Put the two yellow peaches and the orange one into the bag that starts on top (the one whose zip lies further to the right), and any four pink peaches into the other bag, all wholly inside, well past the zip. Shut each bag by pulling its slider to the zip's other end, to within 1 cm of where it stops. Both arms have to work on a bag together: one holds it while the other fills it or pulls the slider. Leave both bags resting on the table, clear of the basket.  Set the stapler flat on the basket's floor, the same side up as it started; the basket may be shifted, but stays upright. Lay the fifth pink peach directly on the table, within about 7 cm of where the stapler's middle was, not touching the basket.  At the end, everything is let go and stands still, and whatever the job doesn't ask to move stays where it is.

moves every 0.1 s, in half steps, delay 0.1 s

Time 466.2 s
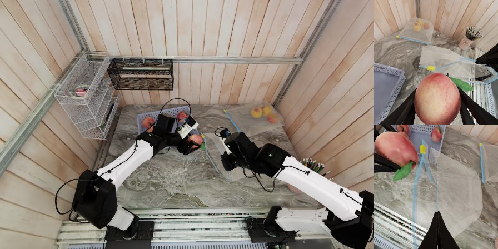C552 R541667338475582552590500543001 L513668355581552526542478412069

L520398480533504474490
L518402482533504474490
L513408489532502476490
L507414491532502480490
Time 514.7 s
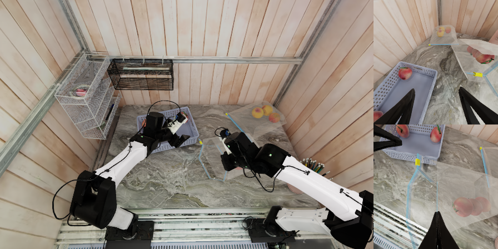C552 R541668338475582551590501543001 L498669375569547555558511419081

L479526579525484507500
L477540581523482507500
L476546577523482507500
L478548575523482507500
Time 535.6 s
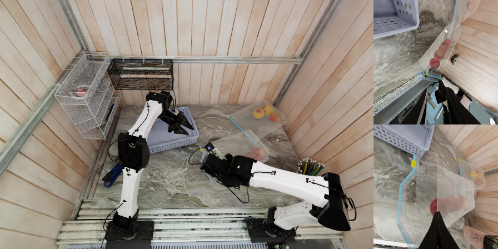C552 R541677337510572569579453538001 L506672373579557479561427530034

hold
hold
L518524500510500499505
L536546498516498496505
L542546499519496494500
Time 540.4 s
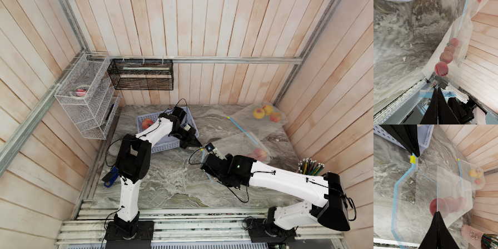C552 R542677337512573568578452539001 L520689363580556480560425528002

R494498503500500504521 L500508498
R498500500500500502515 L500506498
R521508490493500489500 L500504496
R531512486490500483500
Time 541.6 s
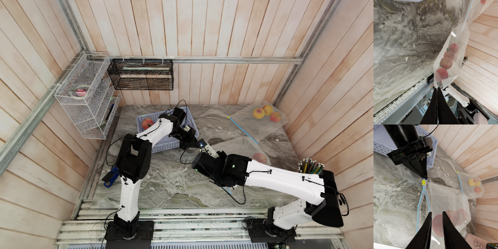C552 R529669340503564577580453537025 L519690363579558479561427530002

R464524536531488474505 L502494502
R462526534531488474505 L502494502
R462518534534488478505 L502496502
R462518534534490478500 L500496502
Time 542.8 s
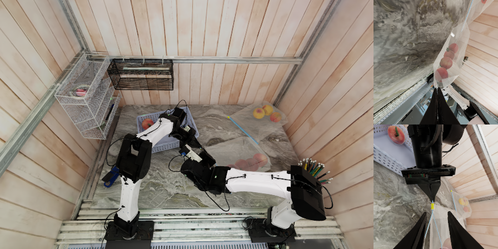C552 R516677349499540592565431531039 L519690363579557479561427530002

R507534505504500481500
R510528503502500484500
R512524501502502486500
R512522501500502486500
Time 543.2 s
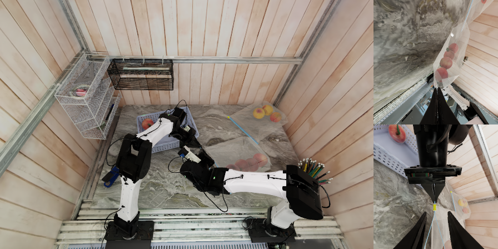C552 R516679349499539592564429531039 L519690363579557479561427530002

R512522501500502486500
R512522501500502486500
R510522501501502488500
R508514501499502492500
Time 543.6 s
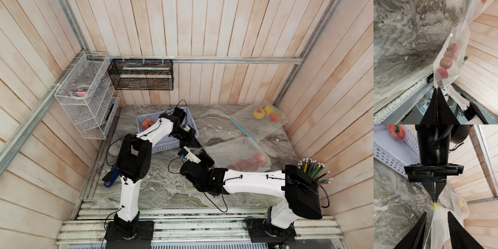C552 R516681349501539592561427530039 L519690363579557479561427530002

R504506502
hold
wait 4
R499504512500498502500
R497510525502496504500
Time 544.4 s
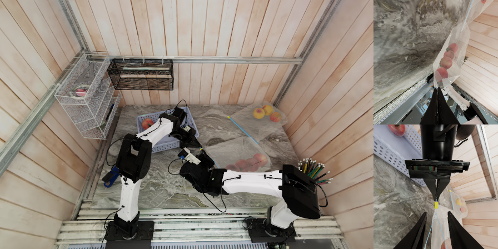C552 R517681349502539592560426530039 L519690363579557479561427530002

R498516532502496504500
R500522532
R495518527498494504500
R494514519498494504494
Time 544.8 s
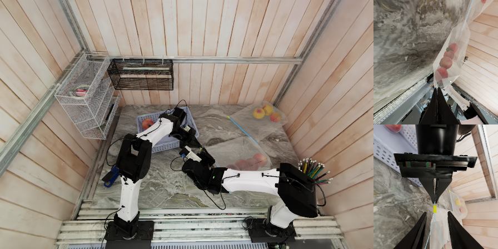C552 R519684354503538593559424529039 L519690363579557479561427530002

R494512515498496504494
R497516512498496504500
R499518512
R501520512496496502500
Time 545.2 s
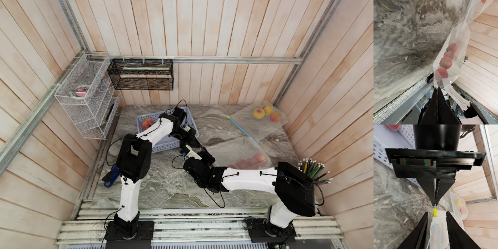C552 R520686356503537593559424528034 L519690363579557479561427530002

R499516512
R495512509
R494510505
R492506503
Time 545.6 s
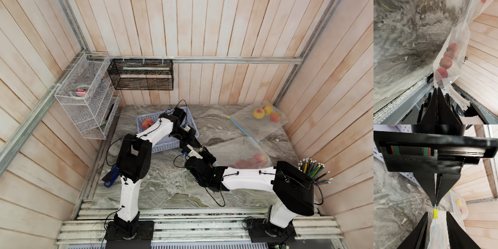C552 R521687357504538592559424529034 L519690363579557479561427530002

R492506503
R492506503
R492506503
R494506503
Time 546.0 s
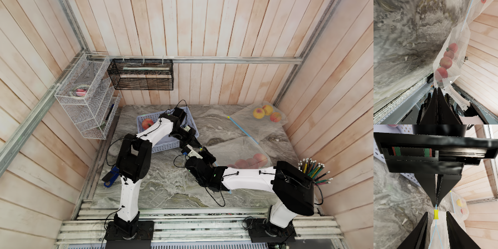C552 R520687357503538592559425529034 L519690363579557479561427530002

R496504502
hold
hold
R500500500500502500492
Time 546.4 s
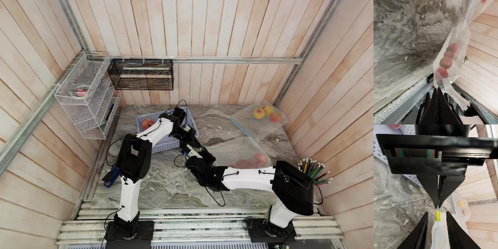C552 R520688357501539592560426531034 L519690363579557479561427530002

R500500500500502500492
R500500500500502500484
R500496500500502500484
R500496500500502500486
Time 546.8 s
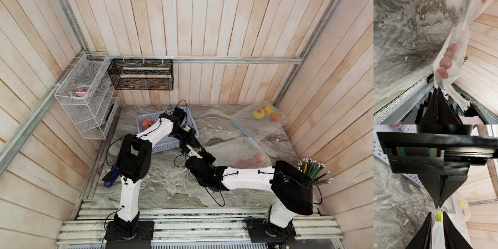C552 R520688357501539592559426531014 L519690363579558479561427530002

R500496500500502500490
R500498498500500500493
R498498498500500500494
R498498498500500500495
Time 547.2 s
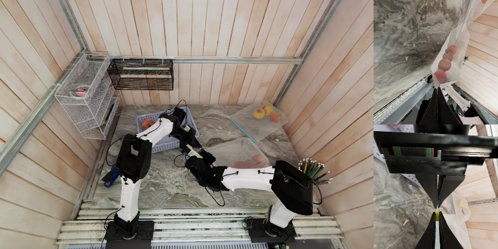C552 R520688357502539592560426530007 L519690363579558479562427530002

R498498498500500500495
hold
hold
hold
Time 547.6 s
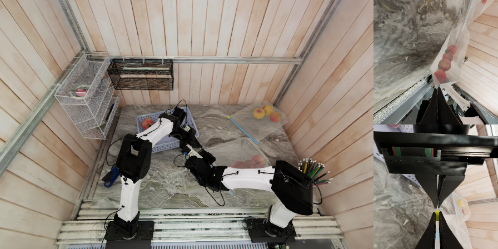C552 R520688357502539592560426530007 L519690363579558479561427530002

hold
R514500482500502498494
R528502465500506498494
R546504441500506498494
R560506421500506496494
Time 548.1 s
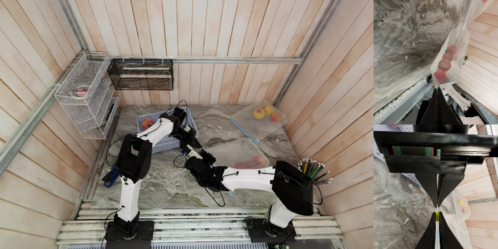C552 R521688355503539592561426529007 L520690362579558478562427530002

R558506425500506496494 L498498504
R558504425500506496494 L499498506
R562504425502506496494 L497500506
R564506426502506496494 L497500508
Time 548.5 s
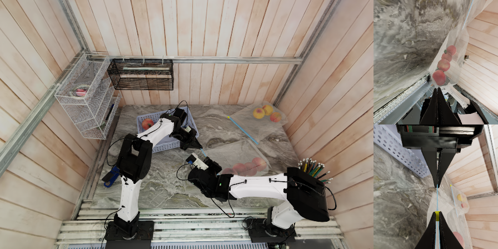C552 R527688343504540592561426530007 L520690362579557477562427530002

R568504424502508496494 L497500508
R570502424502508496494 L497502508
R569502430504508496494 L497502508
R572498427504508498494 L497502508
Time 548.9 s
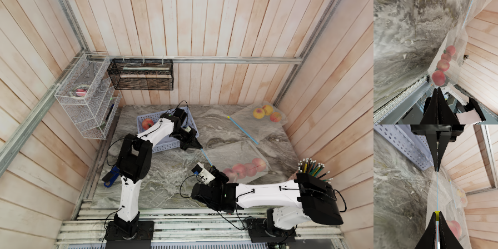C552 R533688332505540592560426529007 L520690361579557477561427530002

R574494425504508500494 L497502508
R569492436504508500494 L497502508
R567486434502510504494 L497502506
R563484435502510504494 L498502504
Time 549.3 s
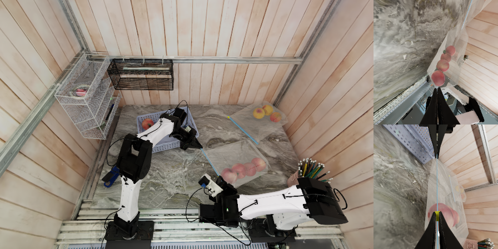C552 R539688320504540592561426529007 L520690362580556477561426530002

R554484444504510504494 L498504502
R547486450505510506494 L498504502
R539486457505508506494 L498504502
R534486462504508504494 L498506502
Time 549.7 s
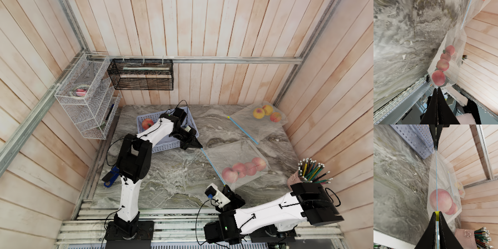C552 R544688310505539592561426528007 L520689362580556477560426530002

R529486469502506504494 L498506502
R522486477502506504494 L498506502
R516488482504502504494 L498504502
R508490485504500502494 L498504502
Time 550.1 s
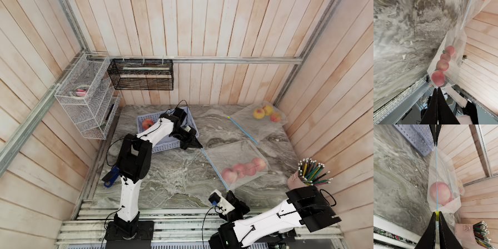C552 R547688305505540592562427528007 L520689362580556478560426530002

R504490485504498502494 L498504502
R502490484504494500494 L498504502
R502490482504492498494 L497502506
R502490482504492496494 L497500508
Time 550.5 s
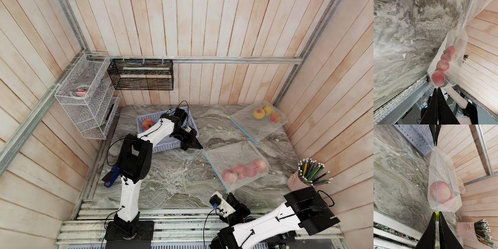C552 R547688304505540591563428528007 L521690361579557476562427530002

R500490486504492496494 L495500513
R503490490503494494494 L496500515506496497499
R503490494503494494494 L494500517506496497499
R503492494503494494494 L494500519506496497499
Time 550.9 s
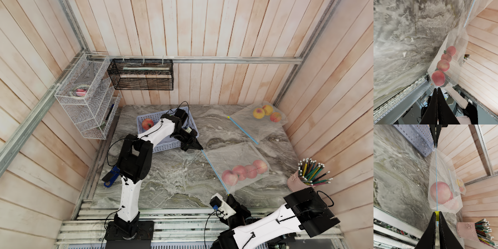C552 R546688303504540592564429529007 L521690360578557475562428530002

R503492494503494494494 L496500519506496497499
R503492494503494494494 L496500519506496497499
R503492494503494494494 L496500519506496497499
R504492496503494494494 L494500519506496497499
R504492496503494494494 L494500519506496497514
R503492494503494494494 L494500519506496497514
R504492496503494494494 L496500517506498495510
R506492501503498494494 L505496493500504496500
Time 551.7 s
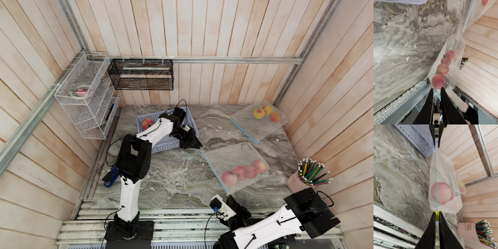C552 R546688301501540592563429530007 L518690366579559483561427530014

R508492503505500491494 L513496476494508497500
R508492503505500493494 L513498472494508497500
R506492503503500494494 L511498477494508497515
R504494504 L506498483494506497515
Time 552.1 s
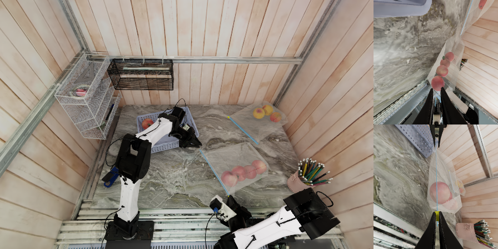C552 R546688302502539592562427529007 L519690364579559481562427529021

R502496502 L501498490496504496509
L499500494
hold
hold
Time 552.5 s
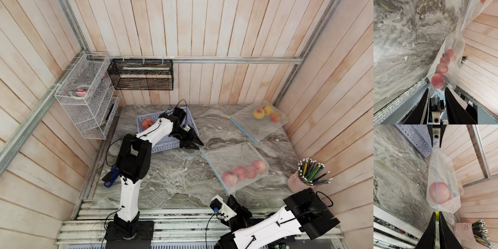C552 R547687302503538592561426529007 L519690363579557479561426529029

L472490499498502502500
L445478496498506504500
L423466493499508506500
L433472495498506504500
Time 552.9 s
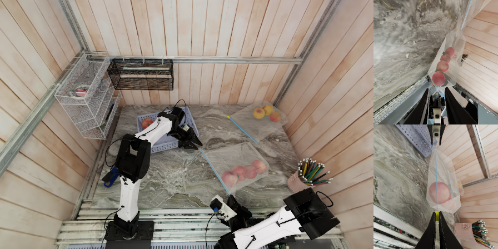C552 R547687302503538592561426529007 L515686363579558478562426527029

R499484508493494495494 L426490486503510512500
R498470514485492488494 L421502479512514517500
R494458519480488484494 L411506480519518522500
R492456519477490489494 L399506481525518525508
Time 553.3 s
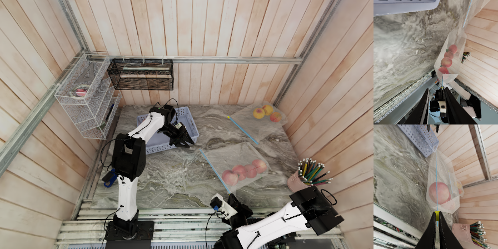C552 R547683304502543590559426534007 L504686362575561476566428522029

R492462517477490489494 L393506478527518527508
R492466515475490493494 L392510474527520529500
R493482507479492494494 L418514473517516524500
R491482505479492496494 L416520473515516525500
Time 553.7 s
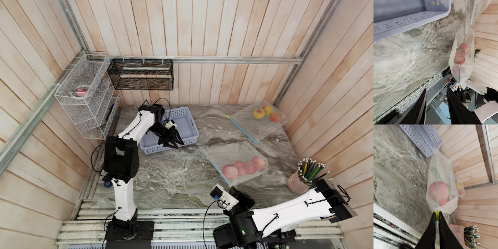C552 R547675307501551586556429542007 L490685361568571481573432507037

R489480507477494496494 L412522472515516526500
R487470511474496501494 L396522469517516528500
R489478505476496505494 L417514475515512525500
R488478503476494505494 L416514473515514525508
